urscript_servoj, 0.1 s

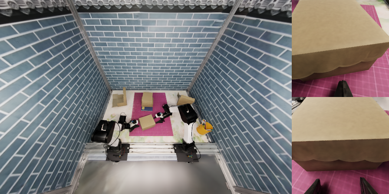R joints 19 121 63 -34 -64 -92, 265 -54 18, -30 85 -43, 94 33 -1, 55. L joints -7 87 14 12 60 57, 196 137 25, 15 -89 -43, -99 -17 1, 2. Camera -123 62 884, 64 -1 -76, 0 -100 1
servoj([0.3349, 2.1131, 1.0956, -0.5879, -1.1199, -1.5977]) # right
rq_move(106) # right
servoj([-0.1195, 1.5136, 0.2474, 0.2098, 1.0517, 0.9862]) # left
rq_move(250) # left

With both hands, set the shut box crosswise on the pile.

servoj([0.3920, 2.0490, 1.0393, -0.4496, -1.1238, -1.4689]) # right
rq_move(104) # right
servoj([-0.2121, 1.5202, 0.2297, 0.3895, 0.9672, 0.8080]) # left
rq_move(252) # left
